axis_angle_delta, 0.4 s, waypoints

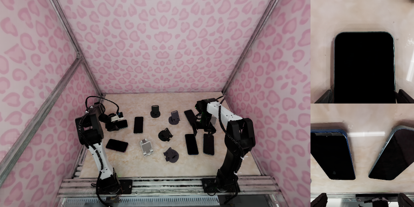R 272 -242 91, -33 1 -94, -3 -100 0, 90. L 405 363 18, 12 -43 -89, -96 -27 1, 76. Camera -113 57 885, 64 1 -77, -1 -100 -2

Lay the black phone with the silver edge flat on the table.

right position: 0.0 0.0 0.0; rotation: 0.46 0.17 -0.87 0.1; gripper: 9.1
left position: -0.5 -0.2 1.3; rotation: -0.29 0.96 0.00 1.4; gripper: 9.1
